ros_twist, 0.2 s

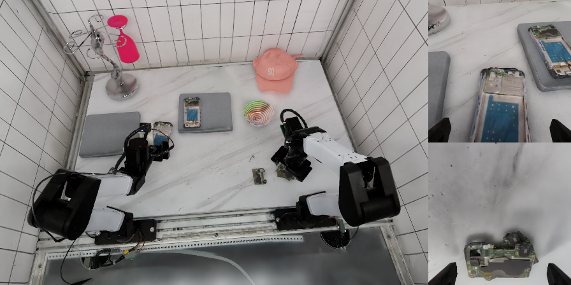R 172 -279 27, -1 -1 -100, -72 -69 1, 82. L 320 209 67, 87 -15 -47, -17 -99 0, 92. Camera -161 7 901, 47 -2 -88, -8 -100 -1

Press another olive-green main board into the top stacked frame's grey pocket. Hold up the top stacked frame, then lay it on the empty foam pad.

right_twist: {linear: {x: 0.001, y: -0.002, z: -0.007}, angular: {x: 0.00, y: 0.00, z: 0.00}}
right_gripper: {position: 0.082}
left_twist: {linear: {x: -0.024, y: 0.034, z: 0.000}, angular: {x: 0.00, y: 0.05, z: -0.03}}
left_gripper: {position: 0.093}
